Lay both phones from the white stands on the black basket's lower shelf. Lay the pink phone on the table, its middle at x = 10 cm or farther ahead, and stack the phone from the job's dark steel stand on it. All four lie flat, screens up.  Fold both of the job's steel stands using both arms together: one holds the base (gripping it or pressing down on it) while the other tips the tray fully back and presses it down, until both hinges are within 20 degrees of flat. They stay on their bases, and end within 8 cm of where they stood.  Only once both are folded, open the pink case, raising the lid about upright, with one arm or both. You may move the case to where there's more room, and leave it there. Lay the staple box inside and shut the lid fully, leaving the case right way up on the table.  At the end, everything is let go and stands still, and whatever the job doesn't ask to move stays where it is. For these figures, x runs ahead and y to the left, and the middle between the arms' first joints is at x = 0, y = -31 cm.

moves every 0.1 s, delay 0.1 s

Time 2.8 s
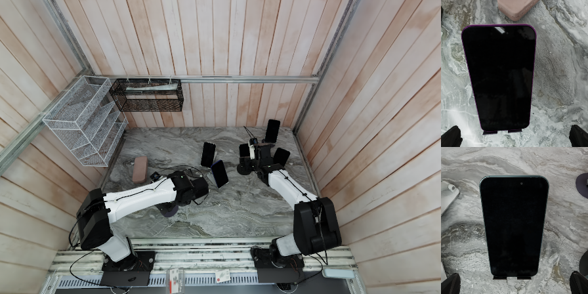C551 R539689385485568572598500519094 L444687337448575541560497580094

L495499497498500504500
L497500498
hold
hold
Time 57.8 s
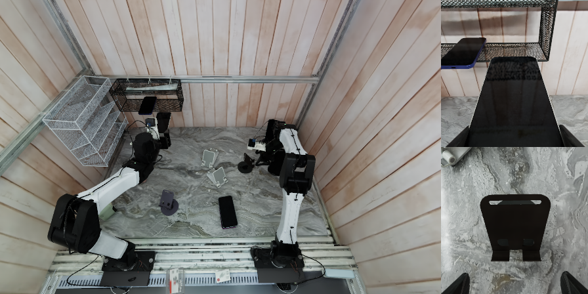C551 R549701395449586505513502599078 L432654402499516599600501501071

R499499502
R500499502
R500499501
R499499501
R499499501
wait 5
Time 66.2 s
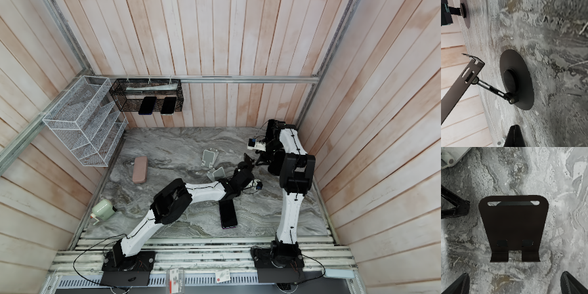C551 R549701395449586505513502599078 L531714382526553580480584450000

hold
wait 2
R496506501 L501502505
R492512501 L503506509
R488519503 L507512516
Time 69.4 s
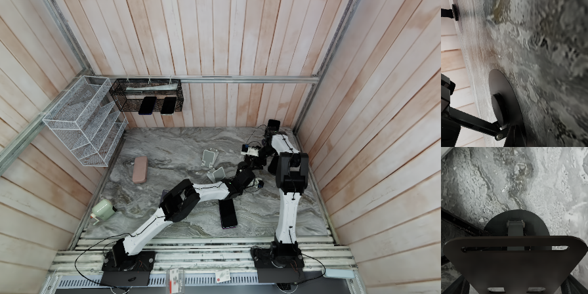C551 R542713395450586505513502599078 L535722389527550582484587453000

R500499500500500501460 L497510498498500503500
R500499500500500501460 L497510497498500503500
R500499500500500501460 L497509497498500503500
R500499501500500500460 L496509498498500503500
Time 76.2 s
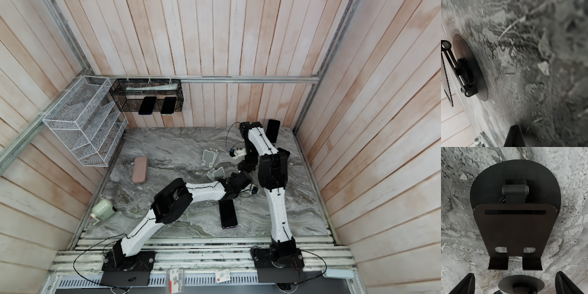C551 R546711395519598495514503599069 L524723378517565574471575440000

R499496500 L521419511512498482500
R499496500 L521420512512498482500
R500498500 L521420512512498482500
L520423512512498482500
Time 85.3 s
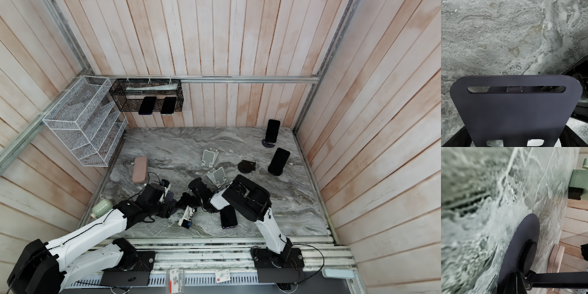C551 R446722338414551500449414498000 L439710336516585550595500469077

R509513498496502496500
R509513497496502496500
R508513496497501496500
R508513496497501496500
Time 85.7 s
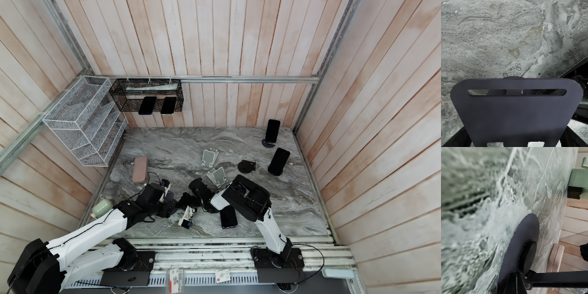C551 R446722337413550501450413499000 L439710336516585550595500469077

R507513497497501496500
R507513497497500495500
R506512496497500495500
R506512497497500495500
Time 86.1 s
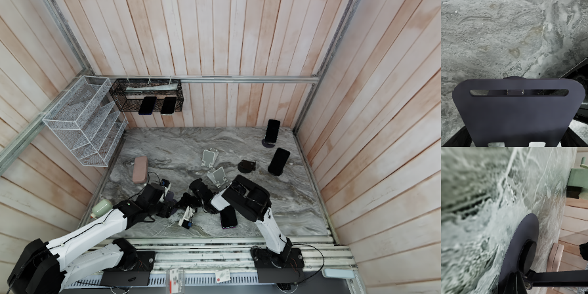C551 R447722337413550501450413499000 L439710336516585550595500469077

R506512496497500495500 L500500500499500500460
R506512497497500495500 L500500500500500500460
R506512497497500495500 L500500500500500500460
R505511497498500496500 L500500500500500500460
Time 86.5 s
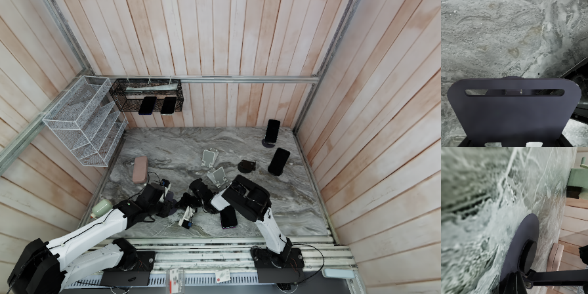C551 R447722337413550501450413499000 L439710336516585550595500469057

R505511497498500496500 L500500500500500500460
R505511497498500496500 L500500500500500500460
R507515497497500494500 L497504493493500503490
R508519496497501493500 L494508486486501505490
R510524495496501492500 L492509480478501508490
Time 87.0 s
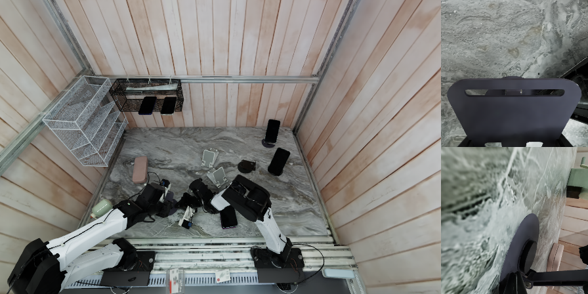C551 R447722337413550501450413499000 L439710336516586548595500469057

R513528494495501490500 L490509476472501510490
R513528494495501490500 L489509473469501511490
R513528493495501490500 L487510469467501512490
R512528493495501490500 L485514464466501512490
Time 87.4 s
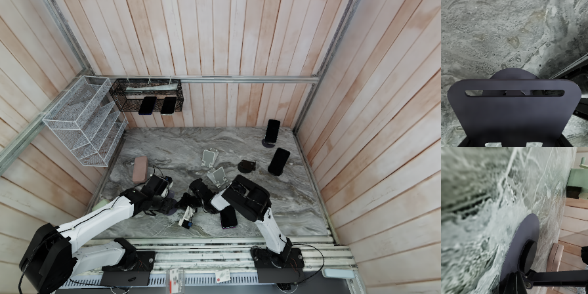C551 R447722337413549501451413499000 L439710336509595529595500469057

R512528493495501490500 L482517458466501513490
R513527494495501490500 L481519457467502513490
R513527494495501490500 L481522456466502513490
R513527494495501490500 L482527457468502512490
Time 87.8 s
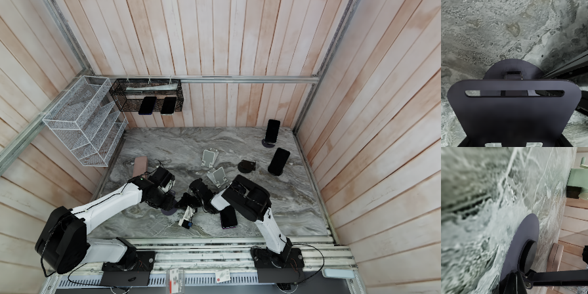C551 R447722337413549501451413499000 L439710336504599514595500468057

R513527493495501490500 L483531459471501511490
R513527493495501490500 L483538459475500510490
R512527493495501490500 L483544458476500509490
R513527493495501490500 L483546458477500509490
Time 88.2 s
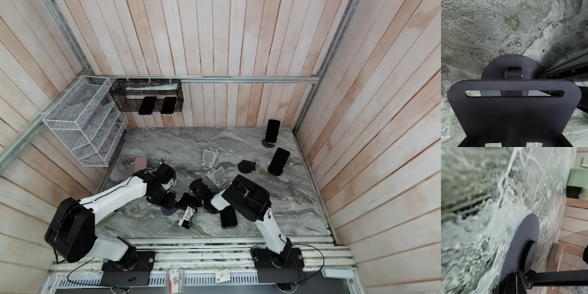C551 R447722337413549501451413499000 L439710335502600508595500468057

R513527494495501490500 L483549458476500510490
R513527494495501490500 L483551460476500509490
R513527494495501490500 L486547467479500508490
R512527493495501490500 L491531480487499505490
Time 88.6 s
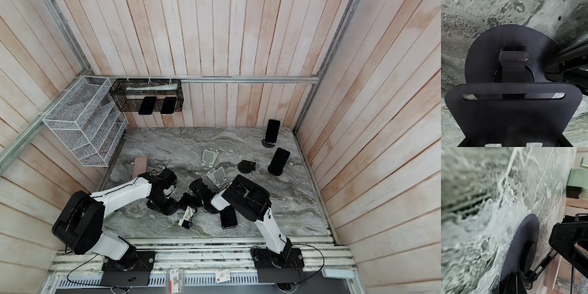C551 R447722337413549501451413499000 L436722328495599490594501467058

R513527493495501490500 L493515485492499503490
R513527493495501490500 L492514484492499504490
R513528494495501490500 L491514484492499504490
R513528493495501490500 L491514484492499504490
R513527493495501490500 L491514484492499504490
R513527493495501490500 L491514484492499504490
R513527494495501490500 L491514484492499504490
R513528494495501490500 L491514484492499504490
R513527493495501490500 L491514484492499504490
R509520495496501493500 L494510488494500503490
R506513497497500495500 L496506493496500502490
R504507499498500497500 L498503496498500501490
R501502500500500499500 L500500500499500500490
R502500500
R504499499499500498500
R509493498498500497500
R514487497498500497500
R523480493496500495500
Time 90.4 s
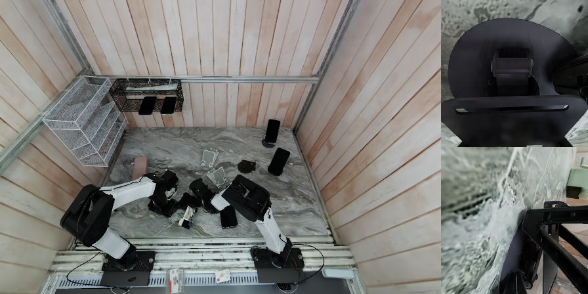C551 R448722337414551500449414500000 L436722328495599489594501467057

R529475490495499494500
R533469479490498490500
R534460471487497488500
R534450460482495486500 L500500500499500500514
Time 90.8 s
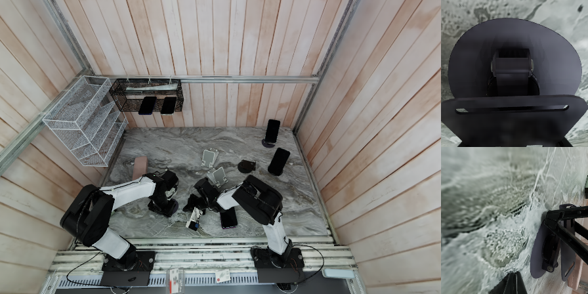C551 R461722331424565493435425513000 L436722328495599489594501466057

R533442454479495485500 L500500500499500500513
R533442448478493484540 L497492495498500501512
R533443445479493483540 L494483487495501503500
R536452437480490482540 L487470494495500502500
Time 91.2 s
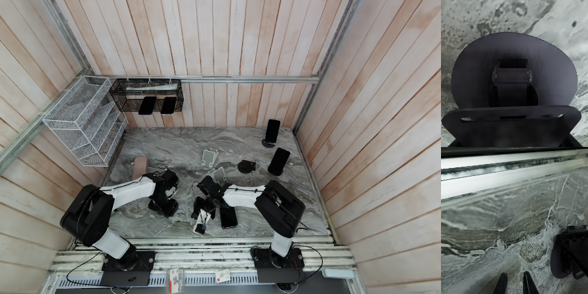C551 R474711317442578476419447525039 L436722329496599490594501467069

R540460431481489480539 L483459505497499501500
R541467430482487480532 L473460531500494499521
R539470432483487482513 L464467547501492499521
R533476438486486486500 L455479556500489500511
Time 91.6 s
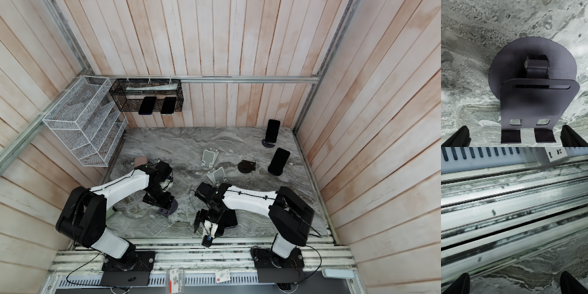C551 R489707296471584454405479522078 L430711340499600494597499475089

R528481442488485489500 L453488558498489501500
R524490445489483493500 L452494557497488501500
R524498447489483494500 L451494558498488501500
R520502456490485496500 L450494557497487501500
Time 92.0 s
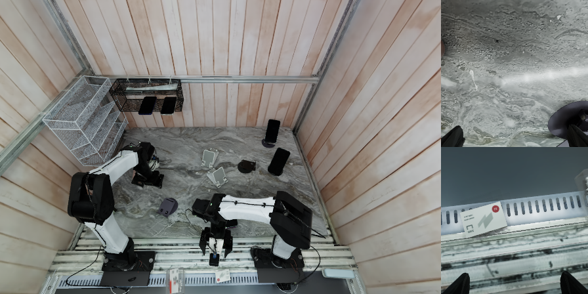C551 R501708278496581442400500506078 L413709363501600496600499492090

R513502464491487498500 L451494555497486501500
R502496478493492503500 L454494553496487501500
R494492487495496506500 L456495550496487500500
R490488493496498508500 L466495541497490500500
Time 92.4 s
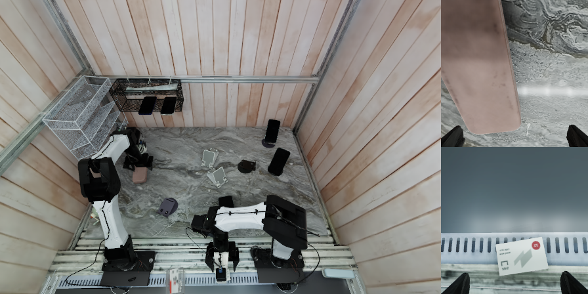C551 R507711271509578438400509497078 L396709387500600499600500508090

R489488494496498509500 L474496532498492500500
R489488494496498509500 L489497510496495500500
R489488495496498509500 L499497496495497499500
R490489496497499508500 L504498486494498499500
